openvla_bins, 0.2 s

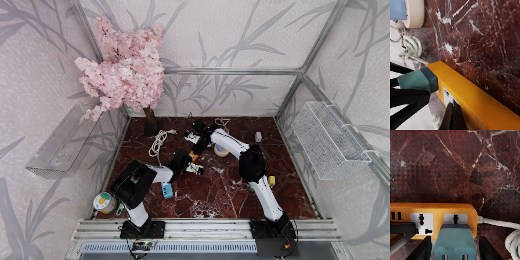R 15 120 976, -27 48 83, 55 -64 54, 57. L -27 176 958, 39 -12 92, -31 92 25, 0. Camera 890, 0 -64 -77

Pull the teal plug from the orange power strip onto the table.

128 128 128 128 128 128 159 128 128 128 128 128 128 0
